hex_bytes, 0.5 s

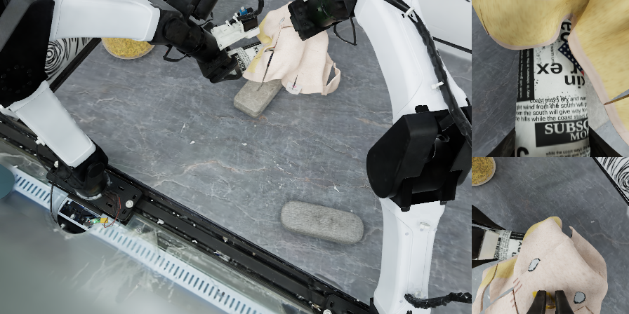R 124 515 530, -30 82 49, 85 -1 53, 9. L -6 623 517, 55 80 23, 37 2 -93, 60. Camera 713, 1 91 42, 100 -1 0

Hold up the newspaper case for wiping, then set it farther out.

7FF7FE7FB8078057F1FFF7974A28368F07EF6B6CB2
